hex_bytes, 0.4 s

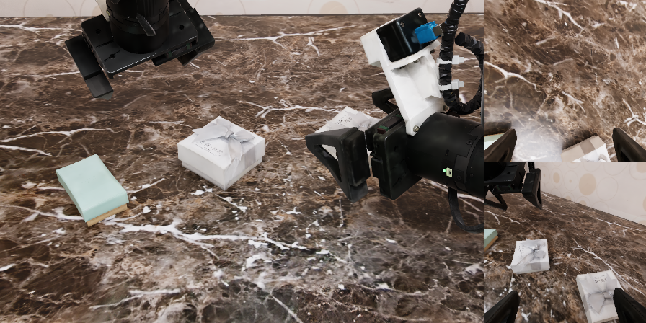R 109 292 405, -58 28 77, 78 -9 62, 95. L -116 294 508, -14 85 51, 85 -16 50, 95. Camera 397, 0 65 76, 100 1 0

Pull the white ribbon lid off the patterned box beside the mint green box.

91141D891A3B92D6D7000569A9C7909B23B258F000
